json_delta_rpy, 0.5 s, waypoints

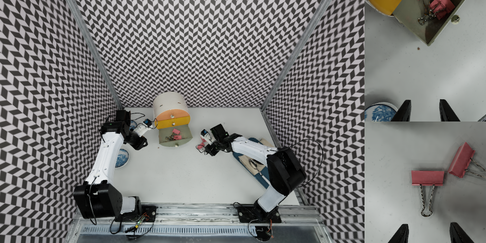R 340 -90 67, 34 29 -90, 70 -72 3, 48. L 296 278 207, 31 -28 -91, -64 -77 1, 31. Camera -103 64 880, 63 1 -78, 1 -100 -1

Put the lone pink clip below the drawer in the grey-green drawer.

{"right": {"position": {"x": 9.2, "y": 4.7, "z": -16.2}, "rotation": {"roll": 2.8, "pitch": -0.7, "yaw": -2.2}, "grip": 0.50}, "left": {"position": {"x": -0.1, "y": 0.0, "z": 0.2}, "rotation": {"roll": 0.1, "pitch": 0.0, "yaw": 0.0}}}
